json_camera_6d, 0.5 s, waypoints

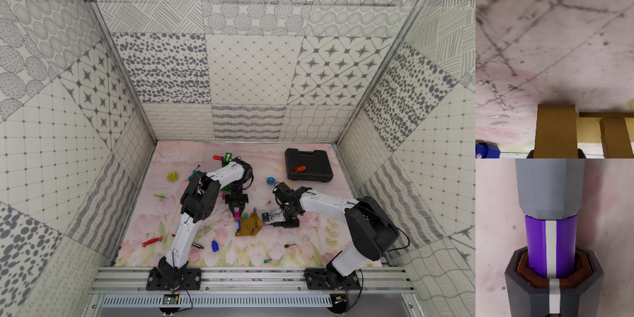R 218 295 885, -2 63 77, -6 -77 63, 32. L -4 256 886, 1 94 35, 100 -3 5, 24. Camera 888, 2 -64 -77
{"right": {"position": [0.218, 0.295, 0.885], "rotation": [-0.998, 0.031, -0.052, -0.057, -0.773, 0.632], "gripper": 0.032}, "left": {"position": [-0.004, 0.256, 0.886], "rotation": [-0.062, -0.349, 0.935, 0.998, -0.031, 0.055], "gripper": 0.024}}

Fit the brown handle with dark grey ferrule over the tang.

{"right": {"position": [0.197, 0.296, 0.883], "rotation": [-0.998, 0.036, -0.054, -0.063, -0.770, 0.635], "gripper": 0.000}, "left": {"position": [-0.005, 0.257, 0.887], "rotation": [-0.056, -0.354, 0.933, 0.998, -0.027, 0.050], "gripper": 0.000}}
